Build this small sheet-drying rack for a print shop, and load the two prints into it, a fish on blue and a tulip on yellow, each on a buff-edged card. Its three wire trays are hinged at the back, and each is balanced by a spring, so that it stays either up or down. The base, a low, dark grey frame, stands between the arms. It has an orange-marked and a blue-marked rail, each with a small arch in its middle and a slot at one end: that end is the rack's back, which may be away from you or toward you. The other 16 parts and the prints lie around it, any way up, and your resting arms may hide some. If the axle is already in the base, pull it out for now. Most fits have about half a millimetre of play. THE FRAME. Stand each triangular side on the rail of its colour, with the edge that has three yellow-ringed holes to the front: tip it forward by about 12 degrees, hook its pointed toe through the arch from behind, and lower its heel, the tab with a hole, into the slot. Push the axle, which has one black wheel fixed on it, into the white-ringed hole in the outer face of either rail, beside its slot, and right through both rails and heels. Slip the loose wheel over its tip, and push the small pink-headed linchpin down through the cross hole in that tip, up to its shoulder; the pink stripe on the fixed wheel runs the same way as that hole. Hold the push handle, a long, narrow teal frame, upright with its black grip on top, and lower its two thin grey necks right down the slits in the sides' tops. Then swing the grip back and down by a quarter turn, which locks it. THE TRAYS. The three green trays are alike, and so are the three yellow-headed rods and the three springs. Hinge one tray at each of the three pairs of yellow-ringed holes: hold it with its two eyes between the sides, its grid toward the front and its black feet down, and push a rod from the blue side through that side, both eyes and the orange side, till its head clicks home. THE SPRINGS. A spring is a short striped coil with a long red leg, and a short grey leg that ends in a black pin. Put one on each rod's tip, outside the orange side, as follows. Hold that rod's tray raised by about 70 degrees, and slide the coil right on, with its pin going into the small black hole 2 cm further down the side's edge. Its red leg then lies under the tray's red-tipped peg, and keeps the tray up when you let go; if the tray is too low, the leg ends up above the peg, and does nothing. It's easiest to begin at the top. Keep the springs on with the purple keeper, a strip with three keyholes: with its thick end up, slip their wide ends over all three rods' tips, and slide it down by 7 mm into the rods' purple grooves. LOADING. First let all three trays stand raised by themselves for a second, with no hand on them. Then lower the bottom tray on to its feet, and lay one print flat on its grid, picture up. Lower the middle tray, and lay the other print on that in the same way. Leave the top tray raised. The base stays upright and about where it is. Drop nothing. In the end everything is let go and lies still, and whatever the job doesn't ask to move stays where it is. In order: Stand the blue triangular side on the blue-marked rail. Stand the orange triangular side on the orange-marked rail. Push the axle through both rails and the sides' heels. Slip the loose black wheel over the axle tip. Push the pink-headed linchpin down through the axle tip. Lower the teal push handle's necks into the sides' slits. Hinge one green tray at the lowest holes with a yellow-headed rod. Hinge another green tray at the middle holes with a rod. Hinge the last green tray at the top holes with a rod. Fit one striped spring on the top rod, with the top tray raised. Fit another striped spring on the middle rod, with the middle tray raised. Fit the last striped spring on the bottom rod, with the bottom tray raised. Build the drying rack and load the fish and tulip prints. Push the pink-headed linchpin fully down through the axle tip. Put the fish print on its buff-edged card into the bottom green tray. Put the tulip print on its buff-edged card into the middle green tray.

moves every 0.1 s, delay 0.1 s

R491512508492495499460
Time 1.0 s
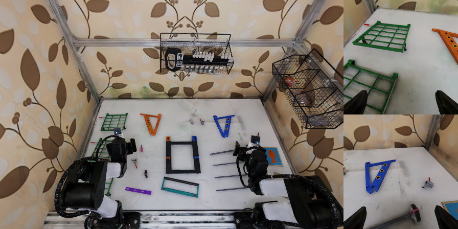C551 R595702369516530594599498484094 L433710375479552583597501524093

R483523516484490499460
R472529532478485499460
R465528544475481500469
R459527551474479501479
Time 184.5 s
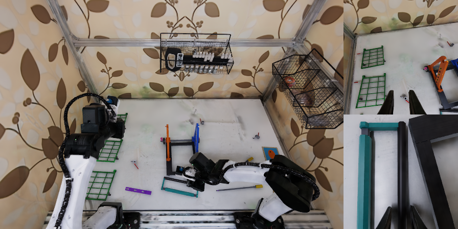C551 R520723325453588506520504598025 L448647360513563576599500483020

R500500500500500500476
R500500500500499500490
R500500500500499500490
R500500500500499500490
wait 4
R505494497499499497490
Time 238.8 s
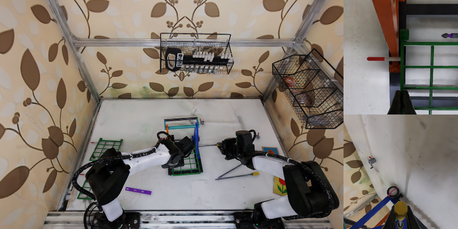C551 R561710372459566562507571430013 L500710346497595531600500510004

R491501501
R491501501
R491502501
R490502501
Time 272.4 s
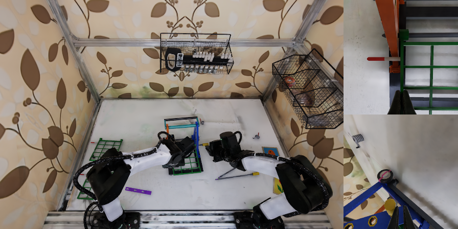C551 R547711369455568558509568427005 L500709347496594533599500511003

R512498506503502499500
R509498505503502499500
R509498504503502499500
R509498504503502499500
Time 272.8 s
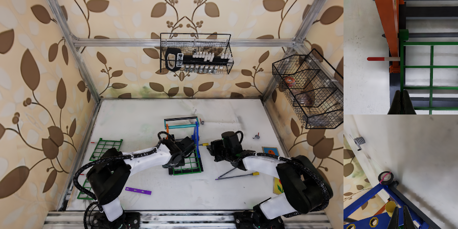C551 R547711369455568558509568427005 L500709347496594533599500511003

R509498504503502499500
R509498504503503499500
R509498504503503500500
R509498504503503500500
R509498504503503500500
R508498504503503500500
R508498504503503499500
R508498504503503499500
R508498504503503499500
R508498504503503500500
R508498504503503499500
R508498504503503499500
R513500501503502500500
R517501497504502500500
R519502497503502500500
R516501497
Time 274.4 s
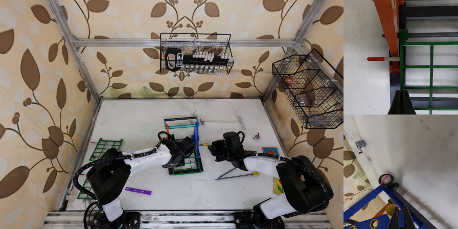C551 R550712370456566560508570429005 L500709346495594533600502509003

R510501496501501499500
R505515484493499498500
R501523480489498497500
R498525480487498497500
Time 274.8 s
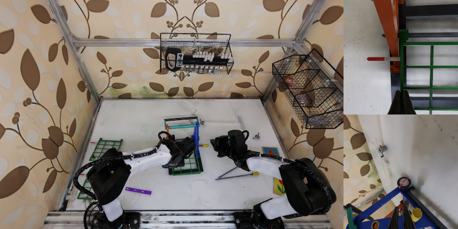C551 R552705375456558569504578437005 L500709346495594533600502509003

R496523482487497497500
R495522484487497497500
R496528481486497497500
R498534476484497496500
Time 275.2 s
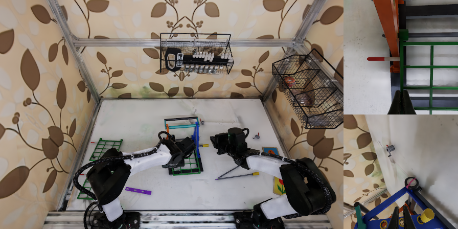C551 R551701378456555571503580440005 L500709346495594533600502509003

R500537473483497496500
R500536473484497496500
R500536473484497496500
R500536473484497496500
R501535473484497496500
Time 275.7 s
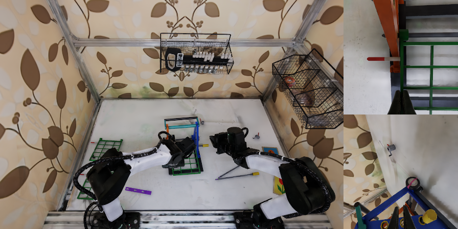C551 R550703377456557570504579438005 L500709346495594533600502509003

R502532475485498497500
R503527479487498497500
R502519485490499498500
R501512490494499499500
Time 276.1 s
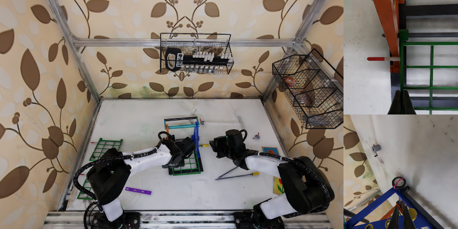C551 R551709373456564564507573432005 L500709346495594533600502509003

R501506494497500500500
R500503497
hold
R500498502
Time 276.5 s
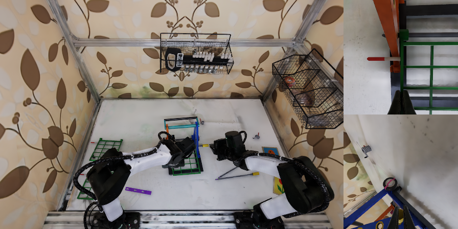C551 R551711371456566561507570429005 L500709346495594533600502510003

R500498502
R500498502
R500498502
R500498502
R500498502
R500498502
R500498502
R500498502
R500498502
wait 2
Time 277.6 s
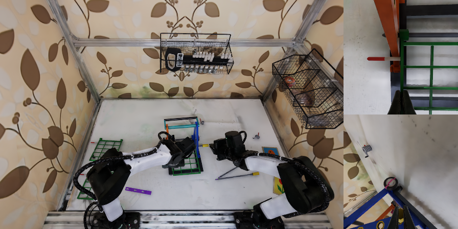C551 R551711371456566562507571430005 L500709346495594533599501510003

hold
L500500502
R500500501 L499500504
L499500504
R499500501 L499500504
R497500501 L500500503
R495500501 L500500503
